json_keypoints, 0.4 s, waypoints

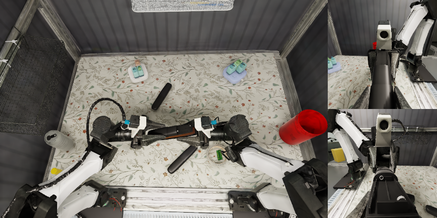R 208 -15 226, -3 100 5, 100 3 0, 35. L 207 49 247, 5 -100 1, -100 -5 0, 32. Camera -1 -3 868, 42 7 -90, 2 -100 -6
{"right": {"points": [211.9, -135.0, 220.6, 180.1, -16.2, 226.2, 235.4, -14.3, 226.4]}, "left": {"points": [200.9, 169.0, 245.6, 180.7, 47.8, 246.4, 233.1, 50.4, 246.6]}}

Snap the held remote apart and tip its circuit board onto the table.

{"right": {"points": [212.9, -165.1, 222.0, 198.4, -45.6, 227.0, 218.4, -44.8, 225.6]}, "left": {"points": [201.5, 219.0, 245.4, 195.8, 98.8, 246.4, 215.8, 99.5, 246.7]}}
